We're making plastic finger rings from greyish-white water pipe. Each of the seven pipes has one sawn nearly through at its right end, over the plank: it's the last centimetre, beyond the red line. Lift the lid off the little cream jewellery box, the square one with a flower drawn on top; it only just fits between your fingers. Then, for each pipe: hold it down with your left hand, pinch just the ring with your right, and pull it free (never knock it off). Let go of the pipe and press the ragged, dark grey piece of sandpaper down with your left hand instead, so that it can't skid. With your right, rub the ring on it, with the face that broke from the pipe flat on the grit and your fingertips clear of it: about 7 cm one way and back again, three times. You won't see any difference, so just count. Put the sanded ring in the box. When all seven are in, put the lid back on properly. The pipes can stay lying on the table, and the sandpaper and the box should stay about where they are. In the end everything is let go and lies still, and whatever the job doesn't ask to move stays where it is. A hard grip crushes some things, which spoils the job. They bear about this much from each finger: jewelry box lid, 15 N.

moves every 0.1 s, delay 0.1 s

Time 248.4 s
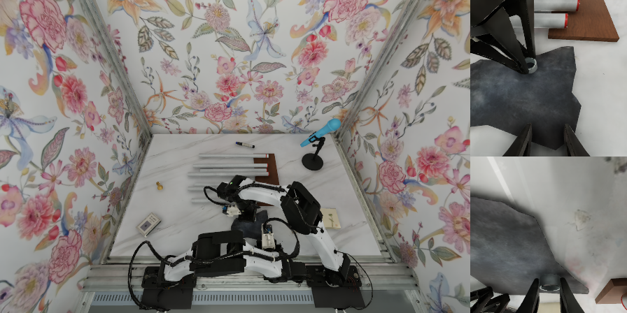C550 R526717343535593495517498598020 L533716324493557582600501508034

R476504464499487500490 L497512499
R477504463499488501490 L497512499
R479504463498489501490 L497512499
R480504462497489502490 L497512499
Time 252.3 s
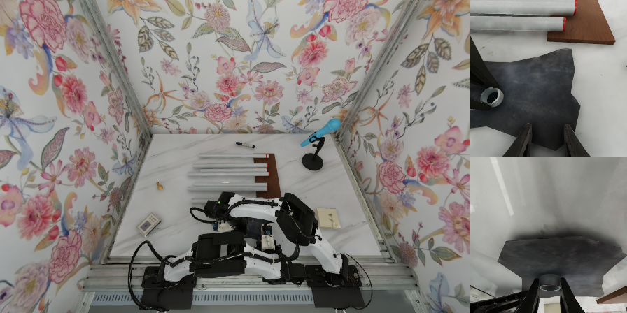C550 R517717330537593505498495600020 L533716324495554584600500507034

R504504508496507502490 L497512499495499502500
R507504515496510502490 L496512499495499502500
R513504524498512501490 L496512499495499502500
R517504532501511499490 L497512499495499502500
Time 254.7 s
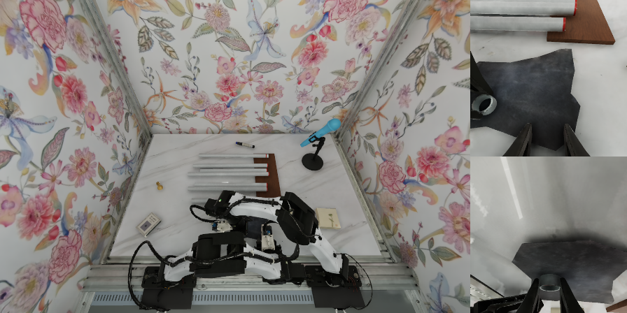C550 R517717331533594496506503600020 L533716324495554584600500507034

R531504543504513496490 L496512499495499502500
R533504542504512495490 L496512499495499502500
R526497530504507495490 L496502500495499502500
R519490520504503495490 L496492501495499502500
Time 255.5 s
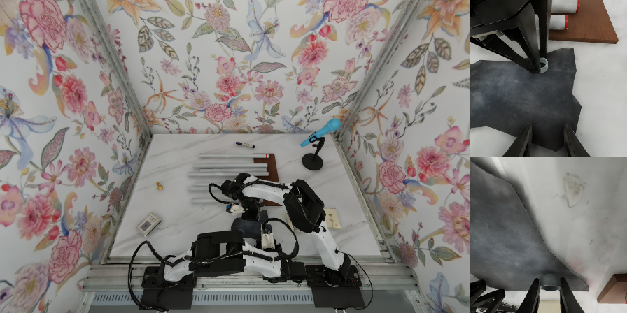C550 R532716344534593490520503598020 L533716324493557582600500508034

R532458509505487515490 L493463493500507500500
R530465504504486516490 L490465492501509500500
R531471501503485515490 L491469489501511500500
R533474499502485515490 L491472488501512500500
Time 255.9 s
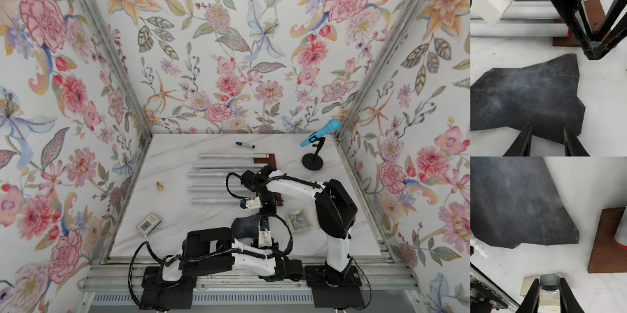C550 R546705345525597494511503599020 L529711323496559581600502504034

R521478501502487513490 L496474491501510499500
R520481499502487514490 L497474491501511498500
R523485496502486515490 L495475489502512498500
R533486492502485516490 L492474487502513498500
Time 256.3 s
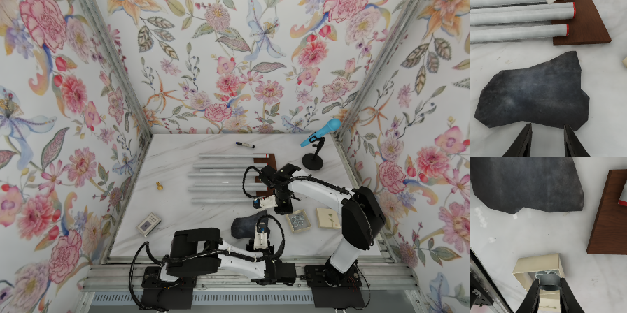C550 R556701344515599496501504600020 L526708321503559580600503494034

R522485496503488513490 L497475490502510497500
R518490497503487514490 L498476491502510496500
R517497497502487513490 L497478491501510497500
R521501493501487513490 L494478490501511498500
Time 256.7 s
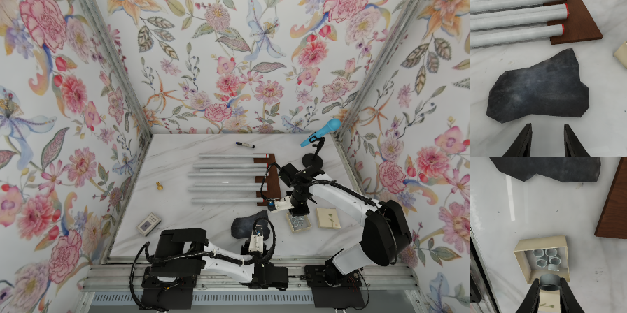C550 R567699342505600497492504600020 L523705318510559580599503485034

R518498496503488512490 L497477491501510497500
R505494500505490510490 L500480494502507497500
R502496500504491509490 L500482495502506497500
R502498500504492508490 L500484495502505498500
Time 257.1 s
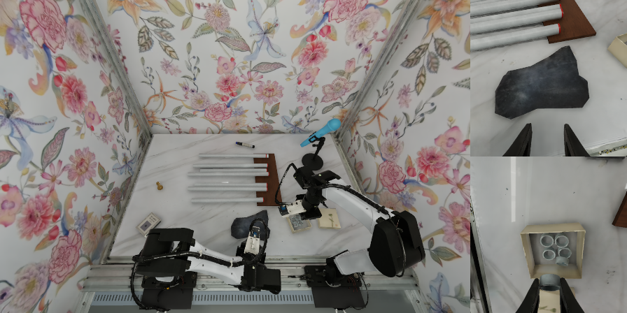C550 R574701339499600496484504599020 L520703315516560578597503478034

R505499500503494508490 L499483495502505497500
R504497500504495507490 L500482496502505497500
R503496501504495507490 L499482496502505497500
R502496501504495507490 L499482496501504497500
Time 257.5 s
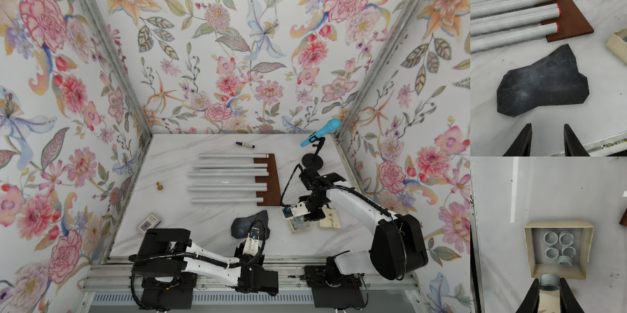C550 R577702338495600495480504598020 L519703315518560578597504474034

R503497501504495507490 L500483496501504497500
R502497501504496507490 L500483496501504497500
R500495501504497506490 L500485497502504497500
R497494502504497505490 L501485498502503497500
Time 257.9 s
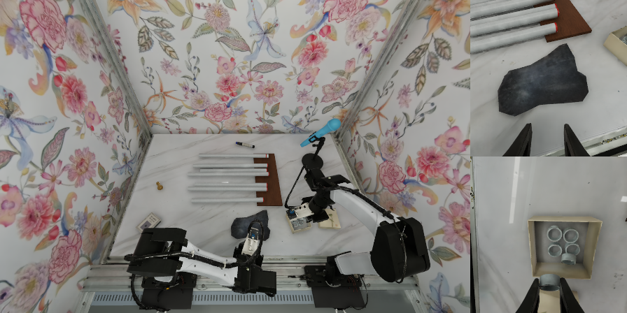C550 R580703338493600495477503597020 L519702314520560577596504473034

R495493503504498504490 L502485498502502497500
R495494503503499504490 L502484498502502497500
R496494502503499504490 L502486499502502497500
R496494502503499503490 L501489500
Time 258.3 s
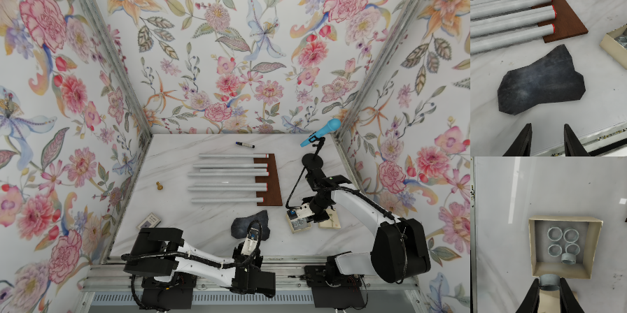C550 R580703338492600495476502597020 L519701313522560577596503471034

R497494502503499503490 L500494502
R498496502 L499497502
R499498502 L499498502
hold
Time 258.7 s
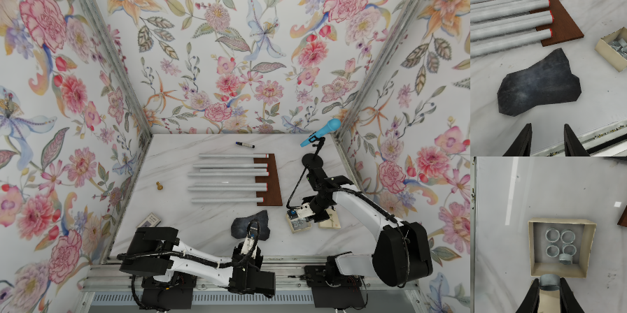C550 R579702338489599498474499597020 L519699313524559577595501469033

hold
hold
hold
hold
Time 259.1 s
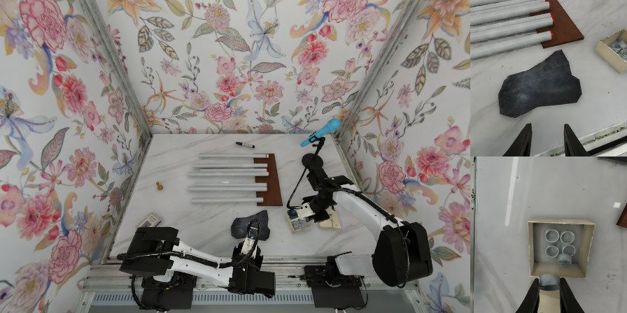C550 R579702338488599498474499597020 L519698313524558578595501469033

R500506501 L500500507500502501500
R500512502 L499499514500504502500
R501520502 L498499523501507503500
R502527501498501499490 L499498529500509503500
R502527502 L502499532500513504500
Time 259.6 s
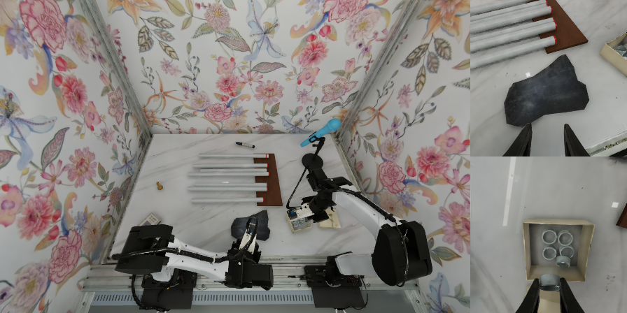C550 R579705339488599499474498597020 L517697319524557579594505467033

R502525503 L506499534499516504500
R501517503 L509498536500519504500
R501510502 L512497537500521504500
R501506501 L516497523500518502500
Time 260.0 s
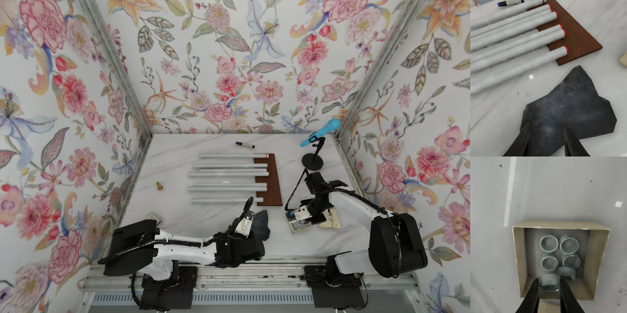C550 R579711340488599498475499597020 L513697332526558577591512460033

R501505499499500499514 L517496523500520502500
R501505497498500499508 L516495526500521502500
R501505496498500499506 L512496524500517500500
R502496496 L513494527501518500500
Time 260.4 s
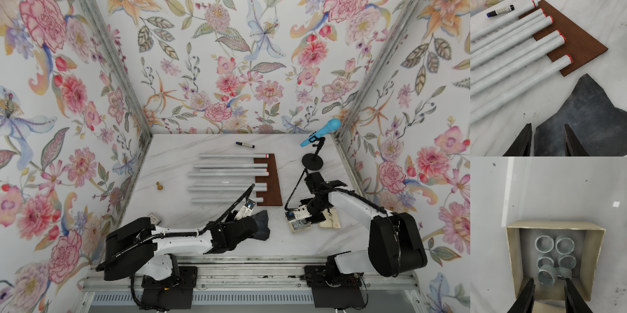C550 R579711340488599499475498597029 L513697343531560574585518450033

R501487497 L515494527501521500500
R501484498 L514494525501519499500
R501474500 L515494529501519499500
R501467500 L519492532502521500500
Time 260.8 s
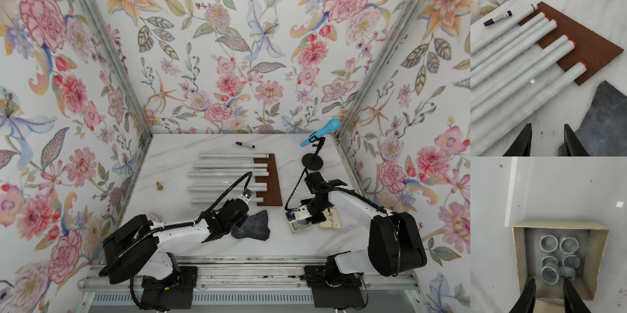C550 R579711339488599497475500597028 L511697352534562571579522443033

R501470499 L520490529502519498500
R498473508501501501500 L519486534503520498500
R495477516500501502500 L520486535503522498500
R495480518500501503500 L520487531503520497500
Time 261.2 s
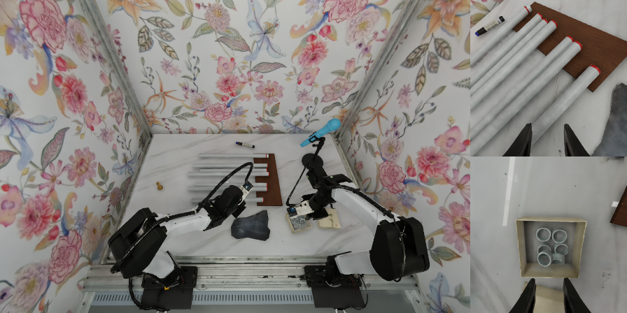C550 R579702342488599499475498597028 L511697363540565565569526432033

R492484525501502505500 L517489531504519498500
R490487529501502506500 L517491530503520499500
R488488532501502506500 L517490531503519498500
R486489538502503507508 L514491533503518499500
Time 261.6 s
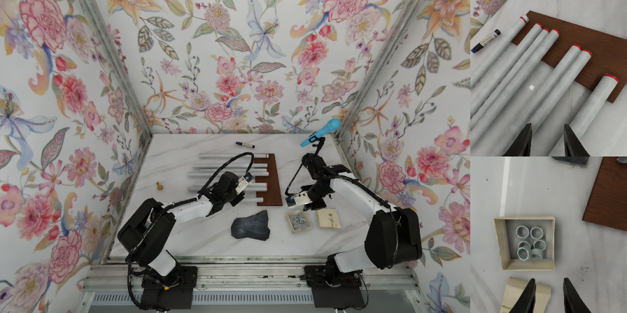C550 R577698351484599501477496597028 L511696374545565561559529425033

R485490540503503508508 L513493529503519499500
R484490544504504509500 L513495529502519500500
R488492533504503507500 L512496520501516499500
R487492535505504507500 L511496519501516499500
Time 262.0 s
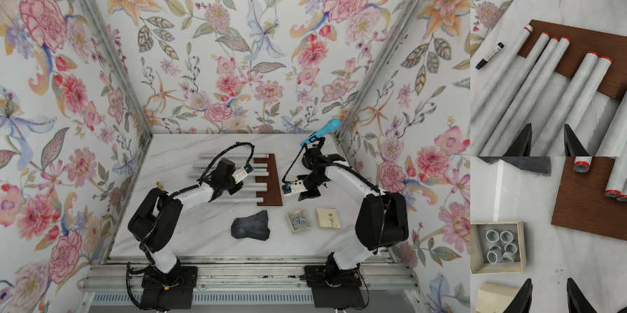C550 R573697363478598503479492597035 L511695385549566557549533419033

R486493537505504508500 L511497520501516499500
R484493547505505509500 L510496528501516499500
R487494539504504508500 L509497522500514498500
R487493538504505508500 L509498520500514498500
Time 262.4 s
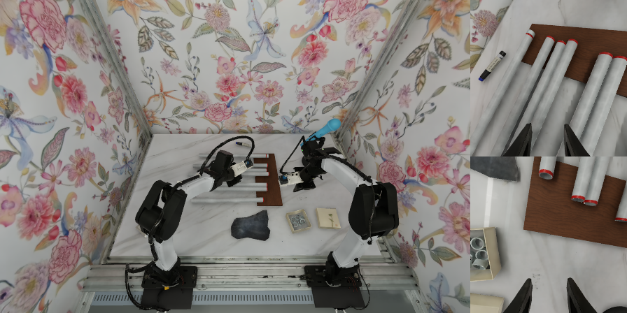C550 R570696374473596507482488598035 L511695393552567553540536415033

R486493539504505509500 L509499520500515499500
R484493546505505510500 L509498526500516499500
R486495538504504508500 L507499520500514498500
R486496538504504508500 L506501518500514498500
